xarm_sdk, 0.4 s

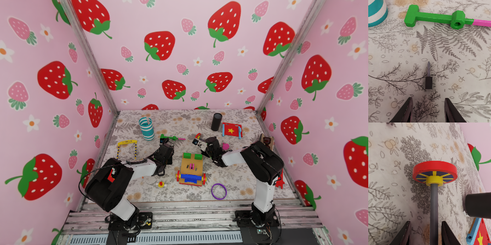R 421 -97 31, 81 16 -56, 56 -48 68, 38. L 334 163 40, 69 -1 -73, 0 -100 2, 38. Camera -132 66 863, 67 -2 -74, -2 -100 1
right.set_servo_cartesian([421.2, -97.4, 31.5, 129.7, -28.7, 79.2])
right.set_gripper_position(333)
left.set_servo_cartesian([334.5, 163.2, 39.9, 178.6, -43.3, 0.9])
left.set_gripper_position(337)

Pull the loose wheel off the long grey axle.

right.set_servo_cartesian([424.4, -100.0, 48.9, 127.6, -30.0, 78.8])
right.set_gripper_position(341)
left.set_servo_cartesian([334.4, 163.3, 39.8, 178.6, -43.3, 0.9])
left.set_gripper_position(342)
